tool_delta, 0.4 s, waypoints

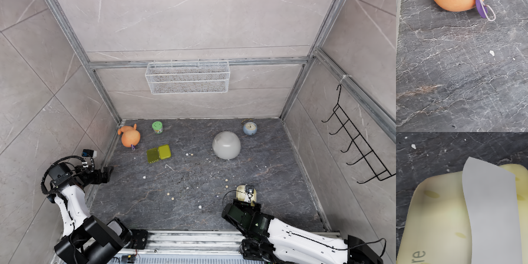R 185 805 260, 16 66 74, 98 -2 -20, 67. L -475 700 384, 6 63 78, 100 0 -7, 94. Camera 876, -3 76 65, 100 4 0

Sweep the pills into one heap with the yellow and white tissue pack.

R502500500501502501459 L500500500500500500500
